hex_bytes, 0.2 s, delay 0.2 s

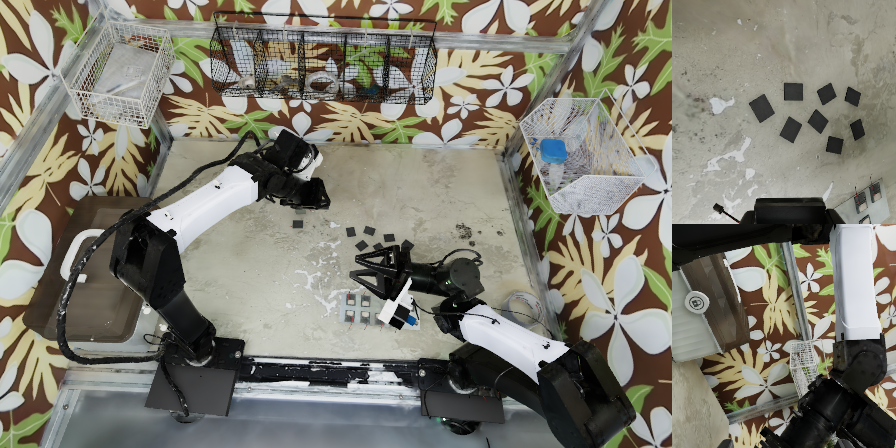R 55 653 302, -98 -17 9, 18 -95 24, 43. L -25 731 511, 53 81 24, 83 -44 -33, 28. Camera 926, 1 85 52, 100 -2 0

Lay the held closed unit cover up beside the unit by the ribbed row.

80080080080080080085A7DC76498492575277FD6F
